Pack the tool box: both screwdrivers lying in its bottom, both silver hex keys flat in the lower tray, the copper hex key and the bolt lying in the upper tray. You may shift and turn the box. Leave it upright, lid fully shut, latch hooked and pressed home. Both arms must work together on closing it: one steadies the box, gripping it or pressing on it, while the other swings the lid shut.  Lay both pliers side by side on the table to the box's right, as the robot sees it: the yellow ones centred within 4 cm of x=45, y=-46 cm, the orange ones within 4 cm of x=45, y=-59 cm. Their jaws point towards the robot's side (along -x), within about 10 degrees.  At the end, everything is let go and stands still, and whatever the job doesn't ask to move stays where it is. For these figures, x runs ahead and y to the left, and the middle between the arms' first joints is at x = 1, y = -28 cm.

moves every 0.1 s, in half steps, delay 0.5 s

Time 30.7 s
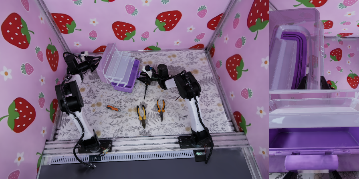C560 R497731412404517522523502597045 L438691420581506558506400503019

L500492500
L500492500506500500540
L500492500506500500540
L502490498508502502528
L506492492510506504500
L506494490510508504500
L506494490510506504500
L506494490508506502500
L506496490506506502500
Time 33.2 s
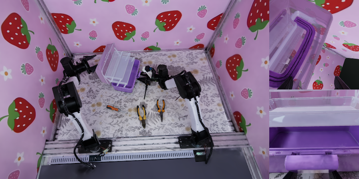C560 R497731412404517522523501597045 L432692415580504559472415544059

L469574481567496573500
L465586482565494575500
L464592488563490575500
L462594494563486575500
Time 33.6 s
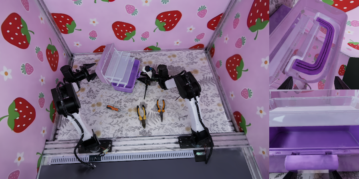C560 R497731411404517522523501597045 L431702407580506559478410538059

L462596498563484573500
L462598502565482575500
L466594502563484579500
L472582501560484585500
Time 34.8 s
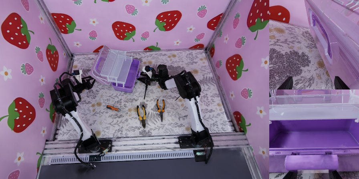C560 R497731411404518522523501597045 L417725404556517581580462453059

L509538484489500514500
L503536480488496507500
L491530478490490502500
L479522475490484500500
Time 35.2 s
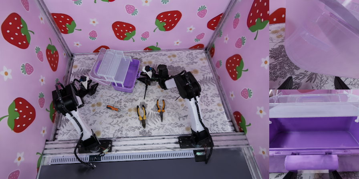C560 R497731411404518522523502597045 L419733400549525583587495451059

L476512455494486500500
L477502437496488500500
L493476428496496502500
L511454428494506504500
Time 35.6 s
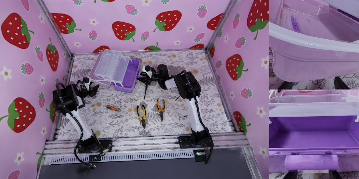C560 R497731412404517522523502597045 L419737399548530583587499450059

L533442435488514503500
L543448436478518501500
L543484442470514495500
L534512449466510488500
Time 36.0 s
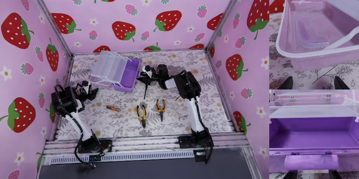C560 R497731412404517522523502597045 L417737392543532584589498455059

L524532465469506487500
L517536475475504487500
L511528482480502489500
L509520488486500491500
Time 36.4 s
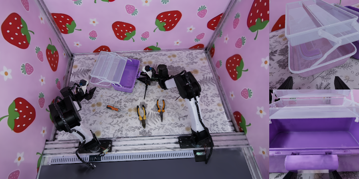C560 R497731412404518522523502597045 L420719385546532583586510449059

L506516490488500491500
L506514492490500494500
L504512492490500494500
L504508496494500496500
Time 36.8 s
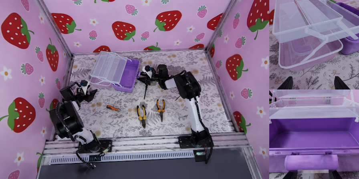C560 R497731412404518522523502597045 L422721381548538579585503447059

L502506498
hold
hold
R500498500500500500516 L506504494496504504493
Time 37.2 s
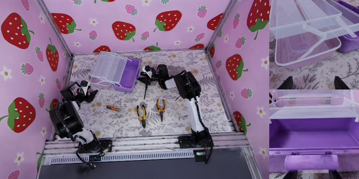C560 R497731412404518522523502597045 L422723381549540578585500447059

R500498500500500500516 L513504489494508510493
R500500500502500500512 L527504475485522527490
L538504462480532545494
R514488497503500482500 L546508446473544561500
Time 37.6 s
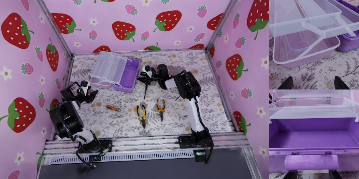C560 R497731412404518522523502597045 L422723380549540577585499447059

R528476493498500466500 L551522428465548570500
R542460490492500448500 L552538414457552576500
R552444490493500438500 L548542406454554578500
R572438493487506427500 L536538410458558578500
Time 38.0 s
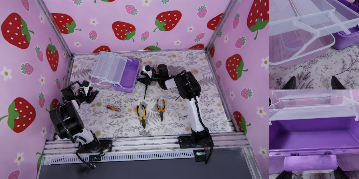C560 R497731412404518522523505597059 L426722379553547571579503439048

R595450484478512419500 L524534415463564576500
R620470469464522410500 L516528421467566575500
R634482458456528404500 L514528423467570573500
R644500450455526398500 L511530424467568571500
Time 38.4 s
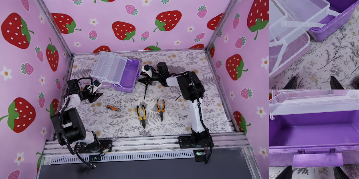C560 R500727410408535520522504597059 L437721372550571549556517419048

R651508447455520394500 L507530426467568571500
R655536441453514392500 L497524434471558563500
R657572437447508389500 L491518444475550557500
R637600432448504404500 L480514455480534545500
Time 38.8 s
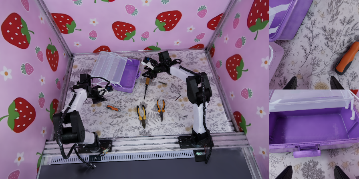C560 R509717412425562522530503595059 L445722365538588527522520405048

R613598435456500420500 L478512465484524537500
R578568447470498447500 L473510475487512527500
R552542466483496467500 L473508481489506520500
R531524475489496481500 L477506485491504516500
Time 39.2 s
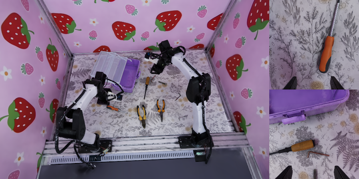C560 R528714411467593517544499590059 L452724356515599506480509402048

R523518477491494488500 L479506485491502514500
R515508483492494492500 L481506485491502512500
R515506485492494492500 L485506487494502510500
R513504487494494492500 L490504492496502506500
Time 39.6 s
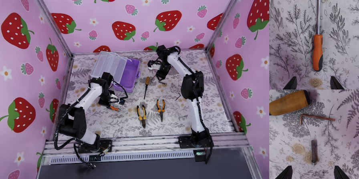C560 R539726406494600502546501589059 L452725354506600502470504405048

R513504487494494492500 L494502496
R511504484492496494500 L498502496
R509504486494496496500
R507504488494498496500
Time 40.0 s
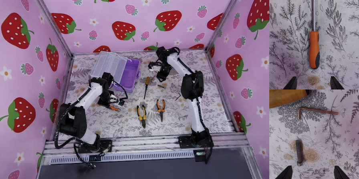C560 R541728404497600501546501589059 L450726353501600499469500405048

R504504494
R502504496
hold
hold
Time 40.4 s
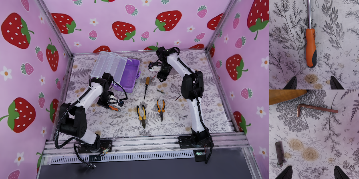C560 R542728404499600500545500589059 L450726352500600499469498405048

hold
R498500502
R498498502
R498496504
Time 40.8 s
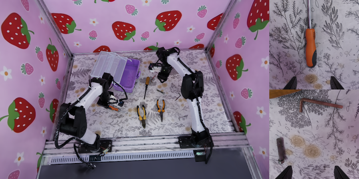C560 R543728403501600498544501590059 L450726352499600499469498405048

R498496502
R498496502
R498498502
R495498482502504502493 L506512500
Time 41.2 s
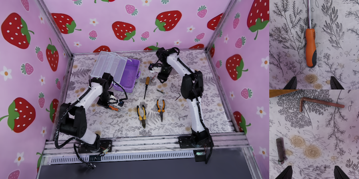C560 R543729403501600497544502590059 L450726352499600499469498405048

R490498461502506502493 L510522502
R486496421502512502486 L516542505
R476478403508516504486 L518556509
R476464421514516507486 L514560509
R476464451516516507486 L509556512
R485476485514514507490 L507546514506498498500
R494488496510512504500 L507538514506498498500
R502490502508508504500 L507524512506498498500
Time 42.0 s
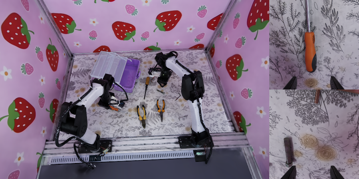C560 R543733393504600492546506589045 L451729352499600497467497406048

R502486502506506504500 L506514510
R502484502506504504500 L504506508
R502484500506504504500 L502504506
R502484500506502504500 L502504502
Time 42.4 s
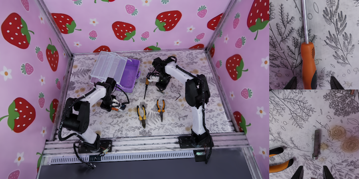C560 R539730383503600495550503587028 L452739352499600497467496406048

R502488500 L500504502
R502494502
hold
R502504500
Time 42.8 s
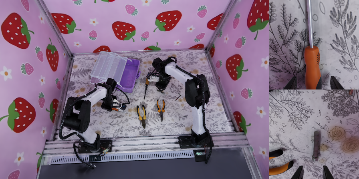C560 R539730383502600496551502586028 L452740353500600499467498406048

hold
hold
hold
hold
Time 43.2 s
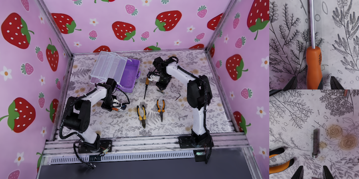C560 R539728383501600499552501586028 L452740353500600499467499406048

hold
R496514506498502500500 L500500498500500500494
R493526512 L500500500500500500494
R493542514 L500500500500500500488
R495558512498504498500 L500498500500500500488
R498564508 L500498500500500500488
R500562502 L500498500500500500488
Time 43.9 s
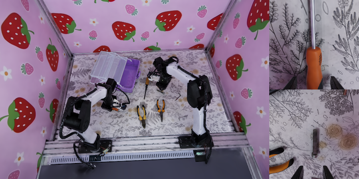C560 R539728384501600498552501585028 L452740353500600499468499405045

R498552504 L500498500500500500488
R498544504 L500498500500500500488
R498542504 L500498500500500500488
R500544500 L500498500500500500494
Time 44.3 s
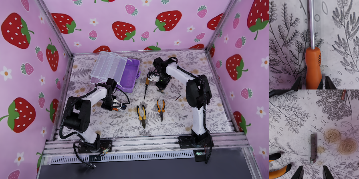C560 R539732385500600499553501585028 L452740353500600499468499405029

R502544498 L500498500500500500494
R502546498 L500498500500500500494
R500538500 L500498500500500500504
R500532500 L500498500
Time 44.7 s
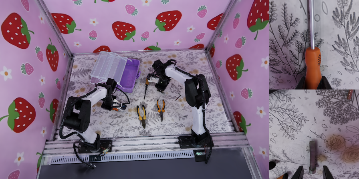C560 R538736385500600500553500585028 L452740353500600499468499405023

R502526498
R502524496
R502524496
R504520494
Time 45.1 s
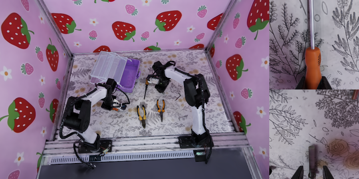C560 R538739385500600500553500585028 L452740353500600499468499405023

R502514496
R502504498
R502504498
R502504498
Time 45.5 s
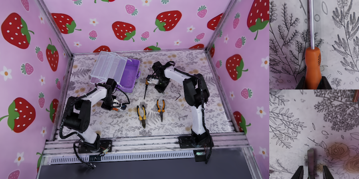C560 R538741386500600499553500585028 L452740353500600498468498405023

R502504498
R502504498
R502504498
R502504498
R502504498
R502504498
R502504498
R502504498500500500494 L502466502
R502504498500500500494 L502434504
R500504496498500500488 L505396512502494500500
R500504496498500500488 L509376514504486500500
R500502496498500500490 L517372531504456504500
R500502496498500500492 L524376541504430506500
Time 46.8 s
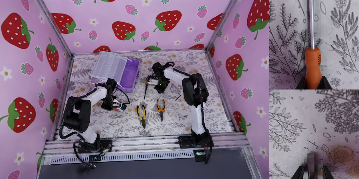C560 R538742386501600499554500584025 L452740352499600498468498405023

R500504496498500500494 L529390557506410508500
R500504496498500500495 L527410563506398510500
R500486496498500500495 L525436565508392506500
R500468496498500500495 L523448567514390501500
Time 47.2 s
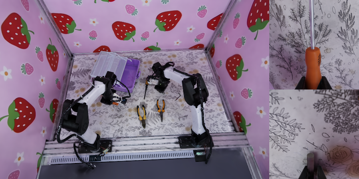C560 R538742386501600499554500584010 L455722359501600504474504404023

R500432496498500500504 L521466569520390497500
R498398500 L523476573524390495500
R496376506 L526498583524390493500
R496370506506500504500 L532514596524390493500
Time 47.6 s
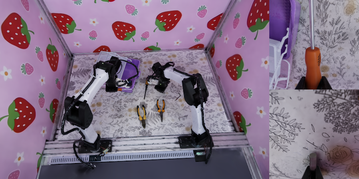C560 R538742386501600499554500584006 L462703372497599511516512402023

R500390496 L532532598524392491500
R502406492 L530542595524394491500
R500422494504500504500 L519552573518410495500
R498432498508500504500 L511554559514426499500
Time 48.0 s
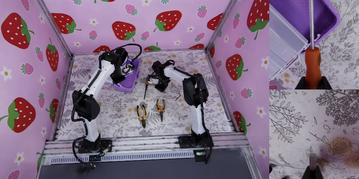C560 R538735386502600497554501584006 L468697384493598519562519424023

R496438502510500506500 L500560534504450504500
R496444504510500506500 L495560520498470508500
R494444506512498507500 L492564510491484512500
R494444508512498507500 L492566510489492514500
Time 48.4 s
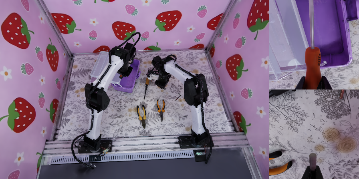C560 R538729385503600495554503584006 L474702396488597523589521459023

R494450508512500507500 L492572510487496513500
R496460506510500506500 L492574508485498513500
R498480502504498504500 L490574506485498513500
L490572506485498513500
